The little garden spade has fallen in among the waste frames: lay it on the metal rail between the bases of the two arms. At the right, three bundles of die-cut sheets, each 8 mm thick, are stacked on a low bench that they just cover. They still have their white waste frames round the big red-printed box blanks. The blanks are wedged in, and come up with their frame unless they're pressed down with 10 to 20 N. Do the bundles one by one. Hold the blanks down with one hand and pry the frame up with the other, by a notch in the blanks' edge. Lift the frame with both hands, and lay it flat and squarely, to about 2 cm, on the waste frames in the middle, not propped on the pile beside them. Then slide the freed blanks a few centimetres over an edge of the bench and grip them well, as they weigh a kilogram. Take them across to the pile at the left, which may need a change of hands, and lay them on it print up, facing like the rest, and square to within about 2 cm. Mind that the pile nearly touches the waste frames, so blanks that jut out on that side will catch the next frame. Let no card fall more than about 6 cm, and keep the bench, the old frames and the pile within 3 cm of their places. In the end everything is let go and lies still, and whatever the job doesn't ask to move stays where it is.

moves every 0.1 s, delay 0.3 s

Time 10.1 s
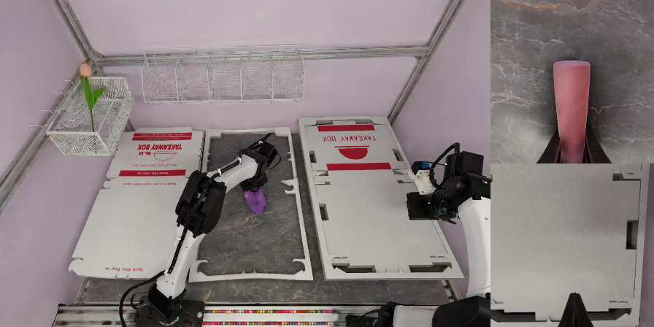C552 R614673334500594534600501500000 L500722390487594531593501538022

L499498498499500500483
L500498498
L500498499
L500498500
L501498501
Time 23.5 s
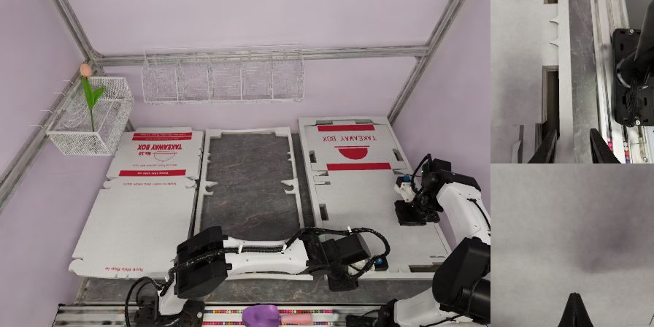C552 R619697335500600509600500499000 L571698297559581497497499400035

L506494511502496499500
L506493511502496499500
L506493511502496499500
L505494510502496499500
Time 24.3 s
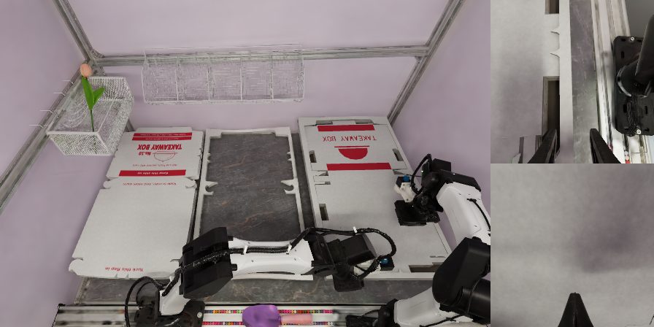C552 R619697335500600508600500499000 L575698297560580498498499400035

hold
hold
hold
hold
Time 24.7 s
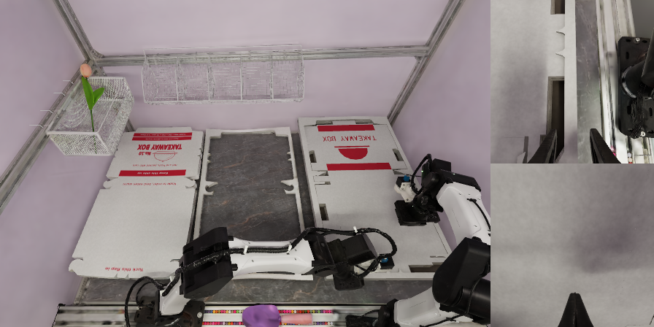C552 R619697335500600508600500499000 L575698298560580500500501400035

R500503500 L501500500
R499506499 L502502500
R498512498499500500500 L504505501
R499516499 L506508501
R499516498499500500500 L506510502500500501500
R500516497498500500500 L507509502
R500514498497500501500 L505507501
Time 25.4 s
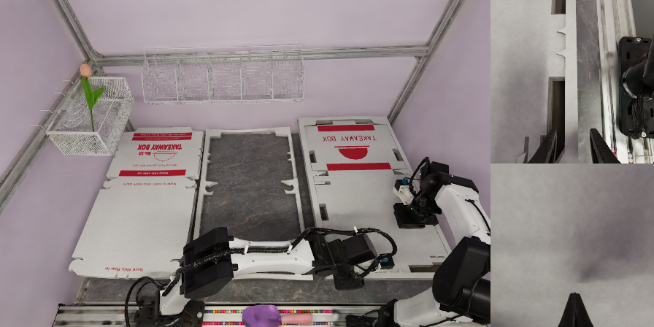C552 R618699334499600506600501499000 L575698298560580501500501400035

R500514497496500501500 L503506501
R500513498496500501500 L503504501
R499515496495500501500 L503505501
R499517494494500501500 L502506501
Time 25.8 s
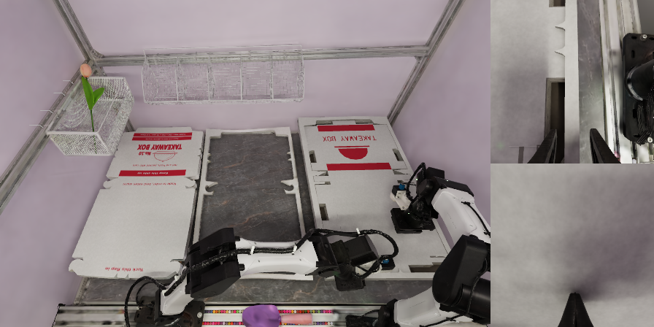C552 R617703331498600503600502499000 L576701299558581500500501400035

R499520492493500502500 L502506501
R498521492493500502500 L502506501
R498522491492500502500 L501507500
R497524489491500502500 L500508500
R498524489491500502500 L500508500
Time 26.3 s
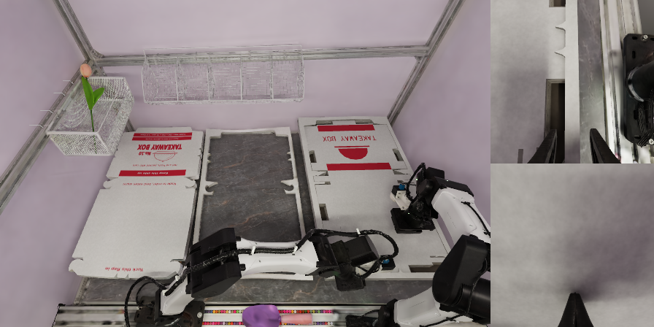C552 R617703331498600503600502499000 L577702299558581501500501400035

R498524489491500502500 L499508500
R498524489491500502500 L499509500
R498523489492500502500 L499509500
R498523489492500502500 L499508500
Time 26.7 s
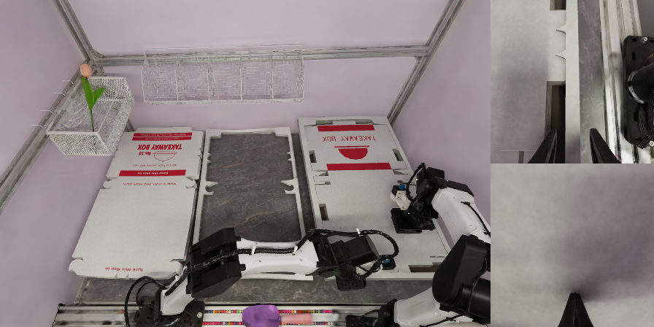C552 R617703331498600503600502499000 L577701299559581501500501400035

R498524489491500502500 L499505500
R497524489491500502500
R497523490491500502500
R498524489491500502500
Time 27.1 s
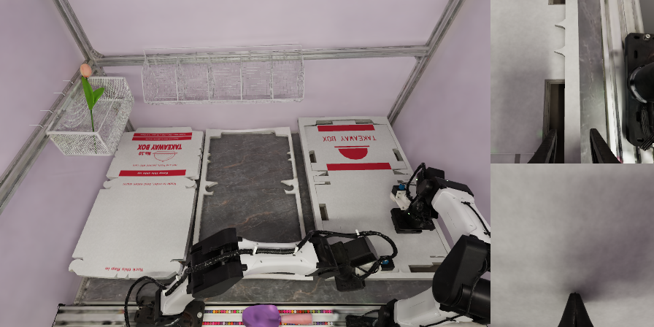C552 R617703331498600503600502499000 L577703299559581501500501400035

R498524489491500502500
R498524489491500502500
R498524489491500502500 L499500500500500500465
R498524489491500502500 L499500500500500500465
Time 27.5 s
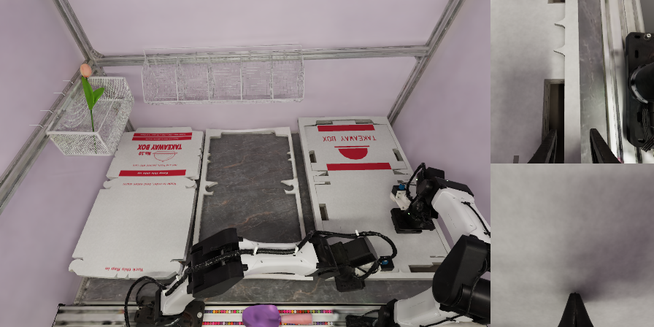C552 R617703331498600503600502499000 L577704299559581501500501400035

R498523489491500502500 L499499500500500500486
R498523489491500502500 L499499500499500500489
R498524489491500502500 L500499500499500500489
R498524489491500502500 L500499500500500500489
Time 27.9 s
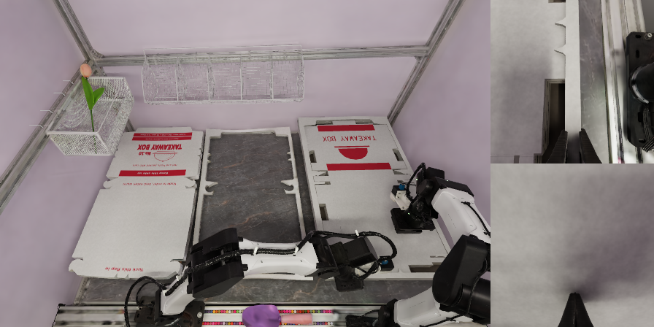C552 R617703331498600503600502499000 L577704299559581501500501400013

R498523489491500502500 L500497500
R498524489491500502500 L501495500500500499490
R498524489491500502500 L502489500500500498490
R498524489491500502500 L504484501500500497490
R498523489491500502500 L505478501500500495490
R498523489491500502500 L507472501501500494490
R498524489491500502500 L508467501500500494490
R498524489491500502500 L508462502500500493490
R498524489491500502500 L506459501497500495490
R498523489492500502500 L504457500495500497490
R498523489491500502500 L502458499494500498490
R497524489491500502500 L501459499493500499490
R497524489491500502500 L501460499494500497490
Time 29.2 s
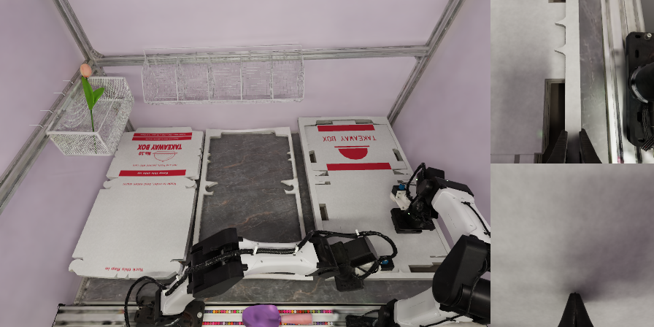C552 R617703331498600503600502499000 L577703299558581500500501400013

R498524489491500502500 L502461498494500496490
R498524489491500502500 L502461498495500495490
R498524489491500502500 L502461498495499495490
R498524489491500502500 L502462498495499495490
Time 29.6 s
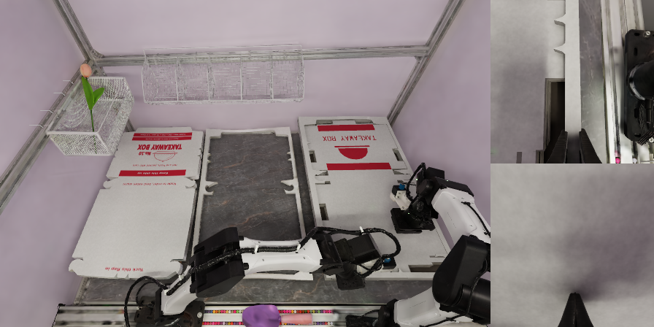C552 R617703331498600504600502499000 L577702299555584499500499400013

R498524489491500502500 L502462498495499495490
R498524489491500502500 L502462498495499495490
R498524489491500502500 L502462498495499495490
R498524489491500502500 L504460499496499493490
R498524489491500502500 L506458499497499491490
R498524489491500502500 L510454500499499488490
R498524489491500502500 L514450501501499484490
R498524489491500502500 L515449501502499483490
R498524489491500502500 L517447502503499482490
R498524489491500502500 L514450501501500485490
R498524489491500502500 L511453501500500488490
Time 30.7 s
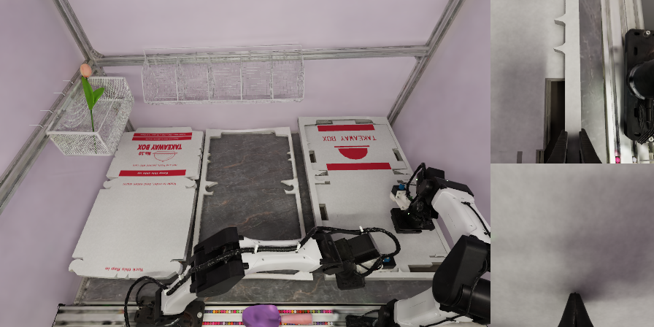C552 R617703331498600504600502499000 L577703299555584499500499400013

R498524489491500502500 L511453501499500488490
R499524489491500502500 L509455500498500490490
R499524489491500502500 L507457499497500492490
R498523489491500502500 L505459499496500494490
R498524489491500502500 L504460498495500495490
R498524489491500502500 L503461498495500496490
R498524489491500502500 L503462498495499495490
R498524489491500502500 L503462498495499495490
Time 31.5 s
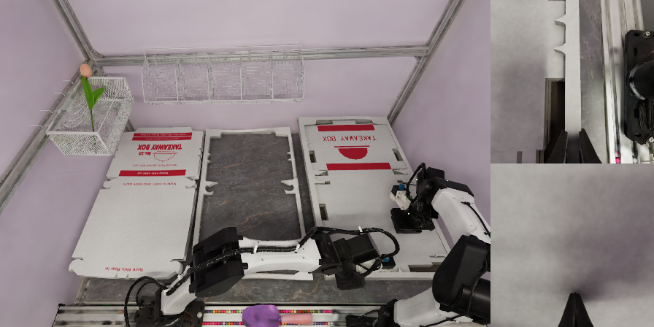C552 R617703331498600504600502499000 L577702299555583499500499400013

R498524489491500502500 L503462498495499495490
R498524489491500502500 L503462498495499494490
R498524489491500502500 L503462498495499494490
R498524489491500502500 L503462498495499494490
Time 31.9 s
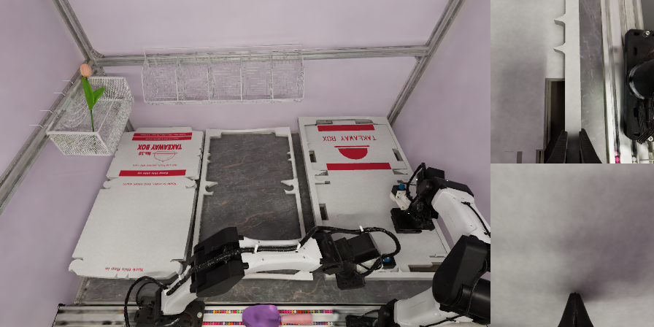C552 R617703331498600504600502499000 L577702299555584498500498400013

R498524489491500502500 L503462498495499494490
R498524489491500502500 L503462498495499494490
R498524489491500502500 L504460498496499493490
R498524489491500502500 L506458498497499492490
R498524489491500502500 L509452500498499488490
R498524489491500502500 L513447500500499485490
R498524489491500502500 L516441501501499482490
R498524489491500502500 L520434502503499478490
R498524489491500502500 L522431503504499476490
R499524489491500502500 L522431503504499477490
R498524489491500502500 L522431503503499478490
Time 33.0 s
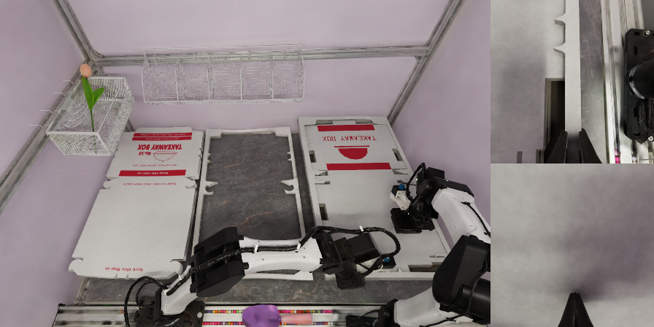C552 R617703331497600504600503499000 L576702299555584498500498400013

R498524489491500502500 L522431503503500478490
R498524489491500502500 L522431503503500478490
R498524489491500502500 L521431503503500478490
R498524489491500502500 L522431503503500478490
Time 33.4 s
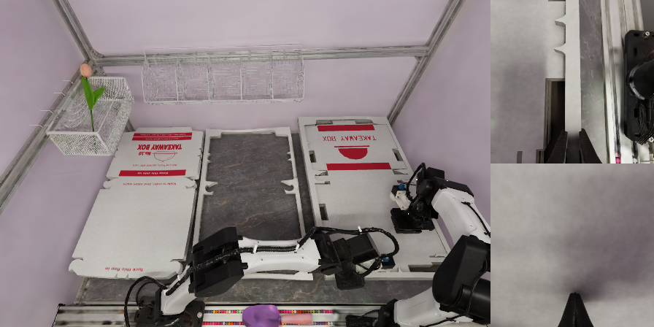C552 R617703331497600504600503499000 L576702299556583499500499400013

R498524489491500502500 L523429504504499477490
R498524489491500502500 L523429503504500477490
R498524489491500502500 L523430503504500477490
R498524489491500502500 L523431503504500477490
R498524489491500502500 L523431503504500477490
R498524489491500502500 L523431503504500477490
R498524489491500502500 L523432503504500478490
R498524489491500502500 L521436503503500479490
R498524489491500502500 L519442503502500482490
R498524489491500502500 L510482502502501495490
R499524489491500502500 L501537503503502511490
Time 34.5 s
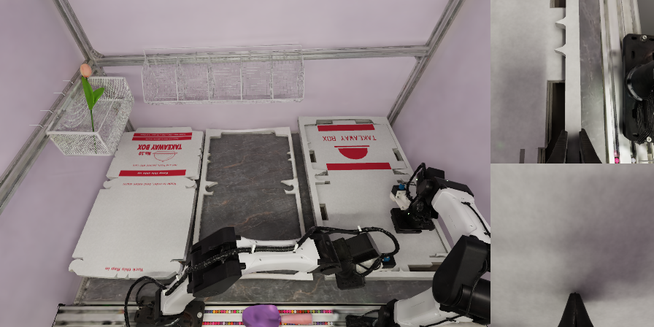C552 R617703331497600504600503499000 L578696299561579499500498400013

R498524489491500502500 L494574503503502521490
R498524489491500502500 L490585502502502524490
R498524489491500502500 L492583502503502523490
R498524489491500502500 L494580503505502521490
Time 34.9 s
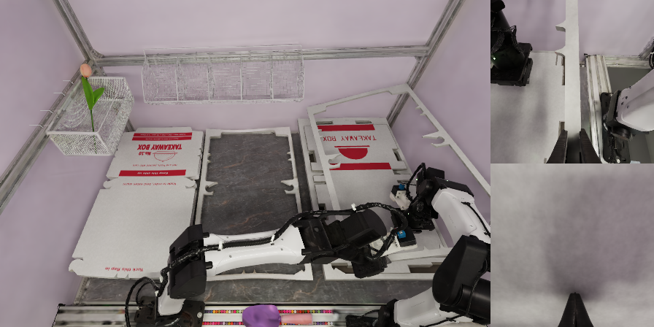C552 R617703331498600504600503499000 L583667299581559499501496400013

R498524489491500502500 L495579504506502521490
R498524489491500502500 L495578505506502520490
R498524489491500502500 L494576505506502520490
R498524489491500502500 L492569504504502519490
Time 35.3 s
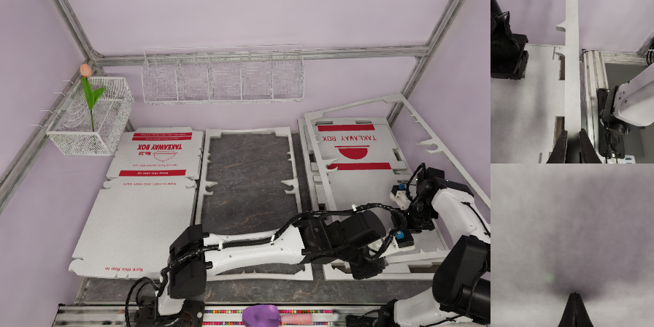C552 R617703331498600504600503499000 L582668299579562497502493400013

R498524489491500502500 L491555502502502517490
R498524489491500502500 L493537501501502512490
R498524489491500502500 L494524500498501509490
R498524489491500502500 L496521499497500508490
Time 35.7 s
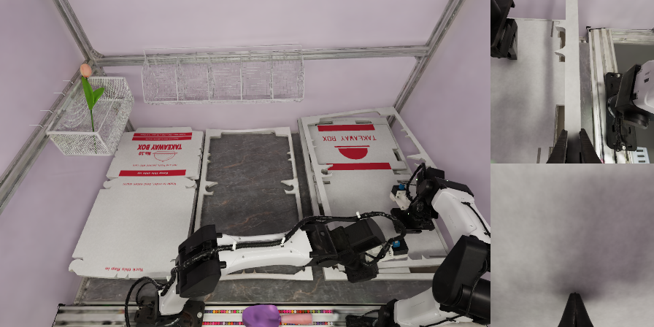C552 R617703331498600504600503499000 L580683299570572498501496400013

R498524489491500502500 L496522498496499508490
R498524489491500502500 L498520498496499507490
R498524489491500502500 L499518498495499506490
R498524489491500502500 L499519497494498506490
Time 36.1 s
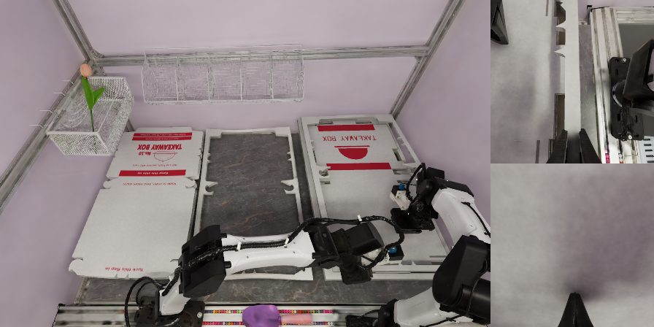C552 R617703331498600504600503499000 L578687299564577498499498400013

R498524489491500502500 L499518497494498506490
R498524489491500502500 L500517497494498506490
R498524489491500502500 L500517497494498506490
R499524489491500502500 L500517497494498505490
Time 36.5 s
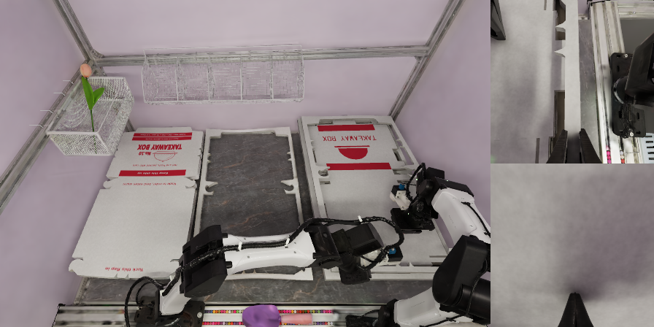C552 R617703331498600504600503499000 L577688299563578498498499400013

R498524489491500502500 L499517497494498505490
R498524489491500502500 L499517497494498505490
R498524489491500502500 L499516496494498505490
R498524489491500502500 L498514496494498504490
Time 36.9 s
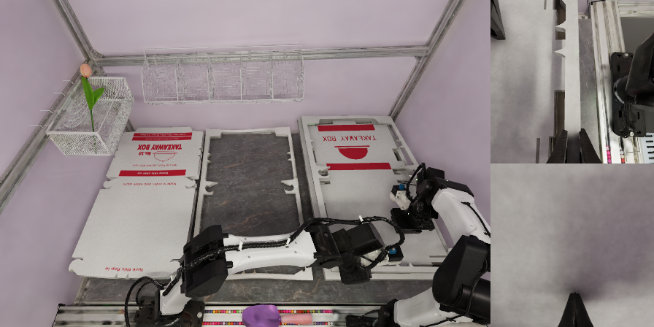C552 R617703331498600504600503499000 L577688299562578498498499400013

R498524489491500502500 L496510496494498504490
R498524489491500502500 L495507496494498503490
R498524489491500502500 L495505496495499503490
R498524489491500502500 L495505496495499503490
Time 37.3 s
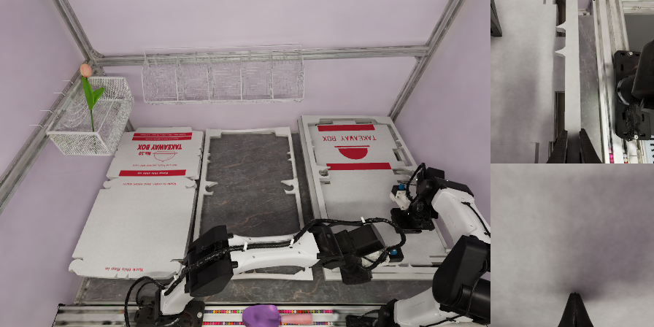C552 R617703331498600504600503499000 L578691300561579498499499400013

R498524489491500502500 L495505496496499503490
R498524489491500502500 L496504496496499502490
R498524489491500502500 L497503496497499502490
R498524489491500502500 L497502497
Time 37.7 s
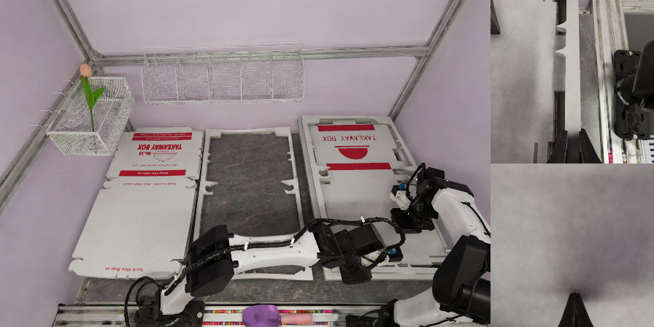C552 R617703331498600504600503499000 L578692300560580497499497400013

R498524489491500502500 L497502497
R498524489491500502500 L498502498
R498524489491500502500 L498502498
R498524489491500502500 L498502498
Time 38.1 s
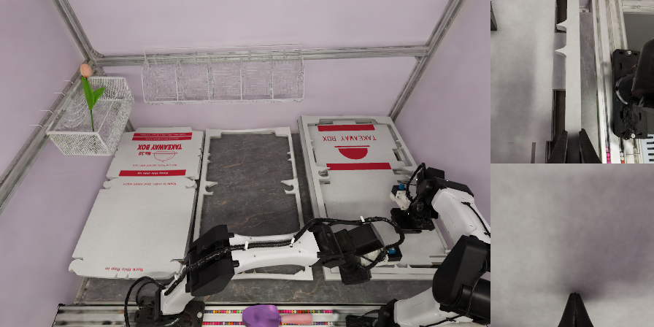C552 R617703331498600504600503499000 L578692299560580496499495400013

R498524489491500502500 L498502499
R498524489491500502500 L498502500
R498524489491500502500 L498501500
R498524489491500502500 L498501500
R498524489491500502500
R500516491492500501514
R500509494494500501512
R503491502498500500519
R510474509501500496510
R520464522505500496512
R528461533508500496507
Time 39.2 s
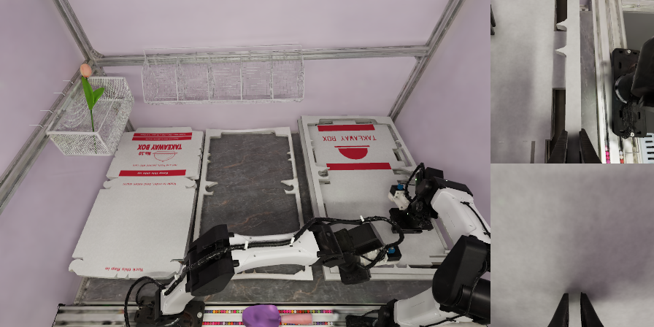C552 R615703331495600503600505500014 L578692299559580495499494400013

R533476534506500497510
R533492532502500499506
R531500530501499500500
R532500532502499501507
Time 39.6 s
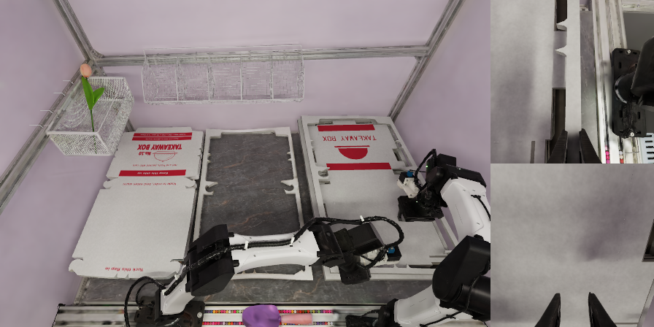C552 R621692339500599511600500499029 L578692299559580495499494400013

R533498534504499500507
R533498536504498501500
R522500525503498501500
R521501525503498501500
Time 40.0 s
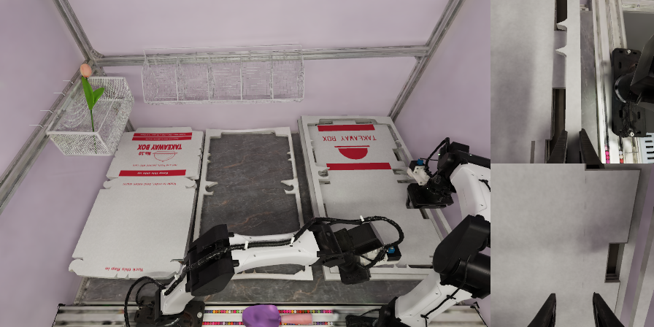C552 R632692348501599512600499498038 L578692299559580495499494400013

R522501525502499501500
R527500531504499501500
R522502524
R516507516
